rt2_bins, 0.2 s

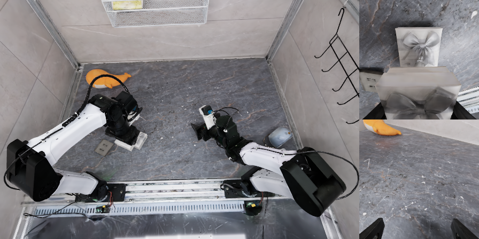R 278 -125 92, 75 50 -43, 55 -83 -1, 84. L 194 192 112, -2 2 -100, -43 -90 -1, 73. Camera -122 -36 829, 49 1 -87, -3 -100 -2

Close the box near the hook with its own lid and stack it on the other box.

0 128 128 128 128 128 128 26 145 118 121 128 127 128 65
